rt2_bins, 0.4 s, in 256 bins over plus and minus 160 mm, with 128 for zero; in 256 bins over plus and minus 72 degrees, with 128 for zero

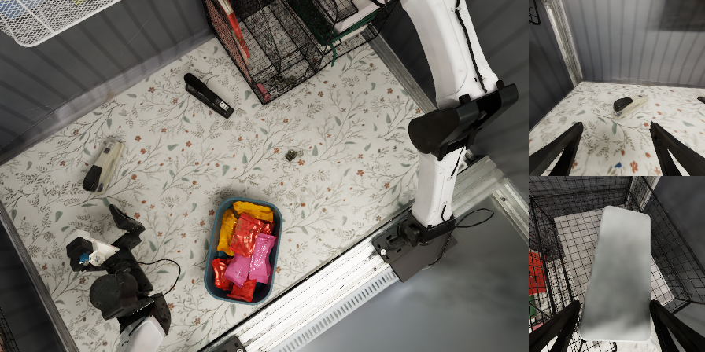R 558 -447 244, 56 -34 -76, -36 -92 14, 87. L 431 309 128, 98 11 -16, 11 -99 -1, 88. Camera 231 -6 774, 13 -9 -99, -55 -84 0

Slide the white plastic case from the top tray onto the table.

0 129 130 128 128 128 128 0 128 128 128 128 128 128 0
